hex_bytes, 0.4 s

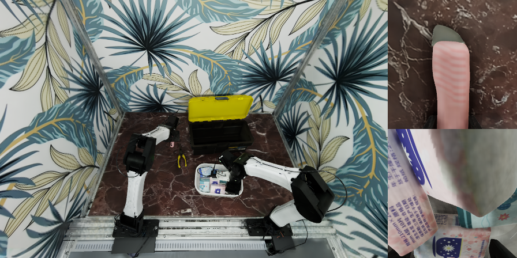R 210 835 297, 1 100 -2, 27 2 96, 76. L -128 865 615, -3 89 46, 100 0 5, 29. Camera 880, 1 78 63, 100 -2 0

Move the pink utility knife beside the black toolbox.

86284086E8DD9A28AF28D800800800800800800D79
